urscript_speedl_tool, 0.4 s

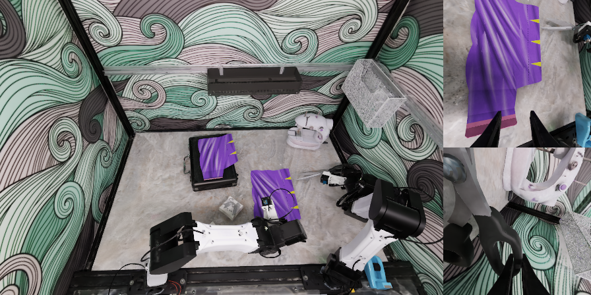R 542 782 535, 18 20 96, -21 -95 24, 10. L 199 784 277, 36 76 53, 90 -43 1, 37. Camera 884, -1 77 64, 100 1 0

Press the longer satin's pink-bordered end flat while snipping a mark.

speedl(in_tool([0.021, -0.010, 0.003, 0.03, 0.01, 0.00]), a=5) # right
rq_move(255) # right
speedl(in_tool([-0.011, -0.008, 0.010, 0.00, -0.02, 0.00]), a=5) # left
rq_move(157) # left
